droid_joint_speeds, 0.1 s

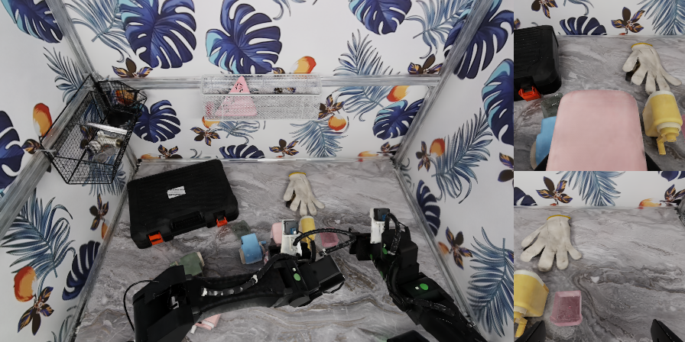R joints 16 45 27 -9 14 7, 298 -263 178, 89 0 -45, 0 -100 0, 80. L joints -72 105 78 -39 -62 -60, 268 -24 181, 90 11 -43, 9 -99 -5, 54. Camera -96 56 872, 67 -1 -74, -2 -100 0

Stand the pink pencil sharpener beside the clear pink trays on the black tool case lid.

[0.00, 0.00, 0.00, 0.00, 0.00, 0.00, 0.13, 0.30, -0.31, -0.42, 0.56, 0.04, 0.49, 0.86]
